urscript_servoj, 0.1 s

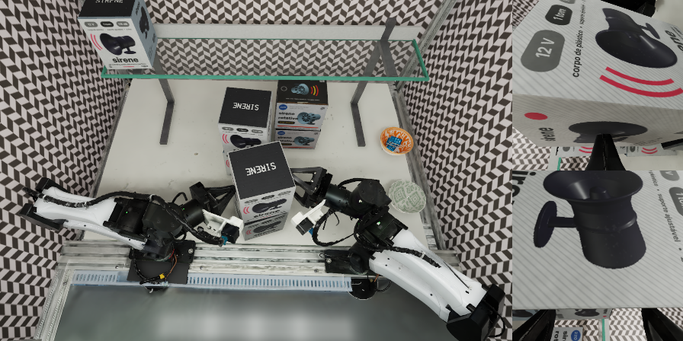R joints 45 29 20 12 -25 -93, 141 -65 274, 35 94 4, -8 -1 100, 75. L joints -99 32 36 -20 -50 64, 99 78 282, 66 -73 -18, -30 -4 -95, 0. Camera -172 3 919, 46 3 -89, 6 -100 0
servoj([0.7824, 0.5065, 0.3478, 0.2137, -0.4344, -1.6214]) # right
rq_move(51) # right
servoj([-1.7222, 0.5543, 0.6272, -0.3489, -0.8741, 1.1181]) # left
rq_move(255) # left

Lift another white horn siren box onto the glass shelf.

servoj([0.7020, 0.5544, 0.6074, 0.0271, -0.6602, -1.6119]) # right
rq_move(49) # right
servoj([-1.6466, 0.6885, 0.8596, -0.3172, -0.7076, 1.2396]) # left
